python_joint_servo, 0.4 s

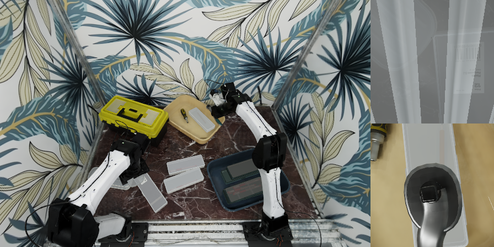R joints 16 131 129 -55 -11 -8, 539 -116 157, 44 33 -83, 47 -88 -10, 14. L joints -19 73 60 -76 -10 -53, 196 269 129, 4 16 -99, 55 -83 -11, 72. Camera -112 54 883, 63 -1 -78, -1 -100 1
right.servo_j([0.274, 2.293, 2.254, -0.968, -0.184, -0.133])
right.gripper.move(0.014)
left.servo_j([-0.334, 1.279, 1.047, -1.333, -0.168, -0.924])
left.gripper.move(0.072)

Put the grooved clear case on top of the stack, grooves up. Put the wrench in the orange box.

right.servo_j([0.351, 2.497, 2.538, -1.028, -0.269, -0.252])
right.gripper.move(0.000)
left.servo_j([-0.062, 1.326, 1.073, -1.326, -0.044, -1.007])
left.gripper.move(0.047)
